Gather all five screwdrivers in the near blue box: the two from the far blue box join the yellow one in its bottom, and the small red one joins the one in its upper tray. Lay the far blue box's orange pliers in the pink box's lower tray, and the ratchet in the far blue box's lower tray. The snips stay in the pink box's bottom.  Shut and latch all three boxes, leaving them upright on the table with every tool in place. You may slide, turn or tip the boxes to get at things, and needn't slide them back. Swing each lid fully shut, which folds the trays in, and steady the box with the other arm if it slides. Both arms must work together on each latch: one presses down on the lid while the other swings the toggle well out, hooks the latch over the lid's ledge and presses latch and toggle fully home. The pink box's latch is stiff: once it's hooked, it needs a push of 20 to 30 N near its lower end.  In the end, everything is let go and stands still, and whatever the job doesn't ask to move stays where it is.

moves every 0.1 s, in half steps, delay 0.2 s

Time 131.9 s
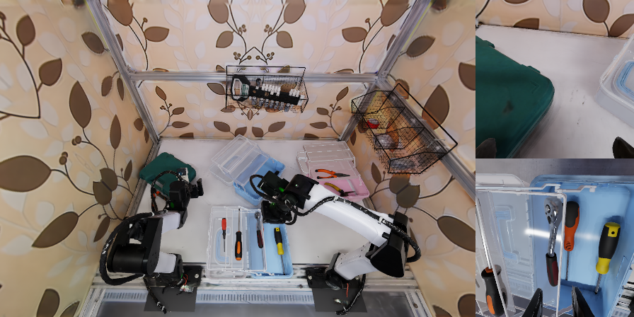C551 R528682317475597499597525504021 L445698374502541591600490502093

R485484505501504485500
R493484504500504487500
R497484505500504487500
R497484503500502487500
R497484503500502487500
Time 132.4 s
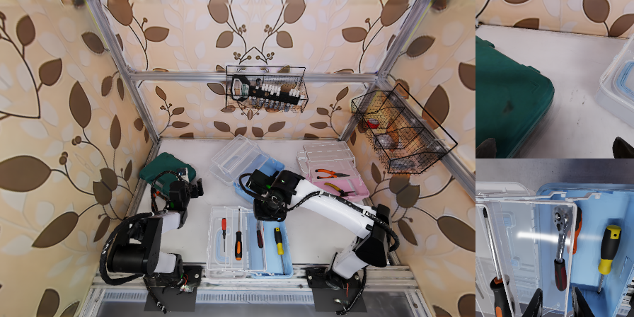C551 R523681319483599500599517503021 L445698374502541591600490502093

R496486501498502488500
R504486499499502490500
R509488497498502494500
R513488496
R511486496
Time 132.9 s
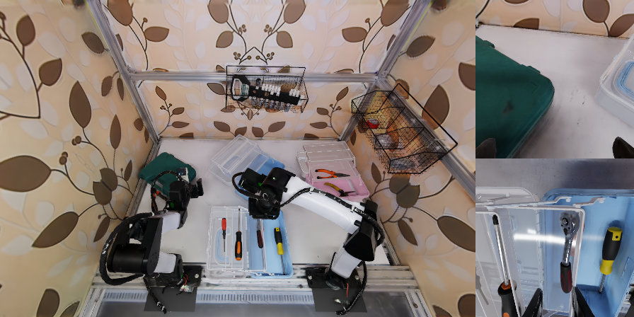C551 R520681321488599500599512502021 L445698374502541591600490502093

R511486496
R511486496
R509488497
R506490500
R504492501
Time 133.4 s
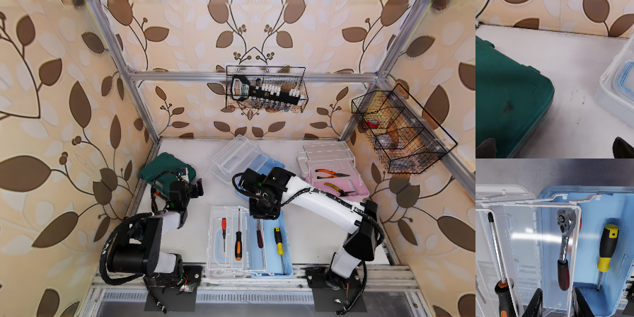C551 R521680320490599499599511502021 L445698374502541591600490502093

R501494502
R501496502
hold
hold
R497520499507504489500
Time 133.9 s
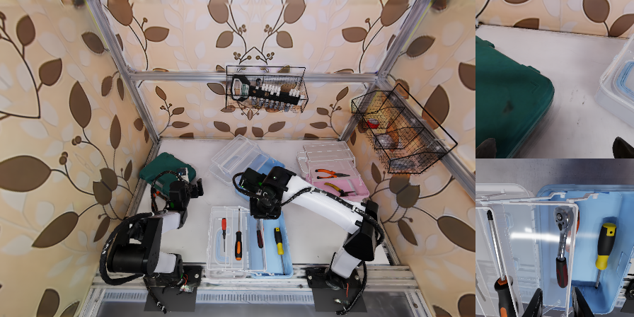C551 R521680320490600499599510502021 L445698374502541591600490502093

R496542499511508477500
R494562500515510470500
R494582500515512463500
R500584506513512468500
R505578509511510475500
R506566511508508485500
